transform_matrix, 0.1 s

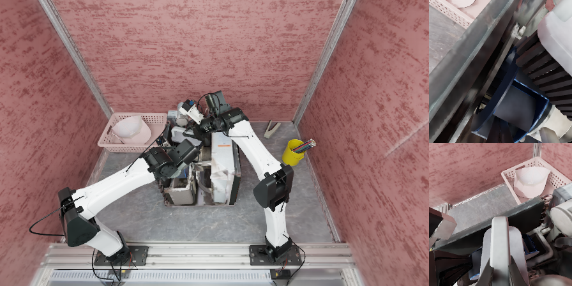R 382 46 313, 14 83 -54, 92 -31 -24, 15. L 302 83 229, 65 10 -76, 46 -84 28, 0. Camera -121 -68 885, 62 0 -79, 0 -100 0
right matrix: 0.365 0.921 0.137 0.382 0.460 -0.306 0.833 0.046 0.809 -0.241 -0.536 0.313; gripper: 0.015
left matrix: 0.609 0.461 0.646 0.302 0.527 -0.843 0.105 0.083 0.593 0.277 -0.757 0.229; gripper: 0.000

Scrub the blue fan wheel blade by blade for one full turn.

right matrix: 0.376 0.919 0.118 0.380 0.477 -0.302 0.825 0.030 0.794 -0.254 -0.552 0.328; gripper: 0.000
left matrix: 0.612 0.467 0.638 0.306 0.530 -0.841 0.108 0.080 0.587 0.272 -0.762 0.222
